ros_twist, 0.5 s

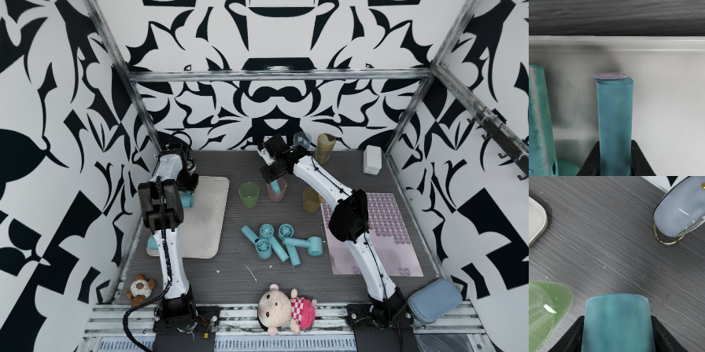R 500 31 129, 46 25 -85, 58 -81 7, 53. L 488 383 27, 11 1 -99, -6 -100 -2, 22. Camera -119 66 887, 62 -1 -78, -1 -100 0

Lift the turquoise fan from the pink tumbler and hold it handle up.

right_twist: {linear: {x: -0.015, y: -0.007, z: 0.089}, angular: {x: 0.08, y: -0.14, z: 0.01}}
right_gripper: {position: 0.040}
left_twist: {linear: {x: -0.005, y: 0.001, z: 0.020}, angular: {x: 0.01, y: 0.01, z: 0.01}}
left_gripper: {position: 0.037}
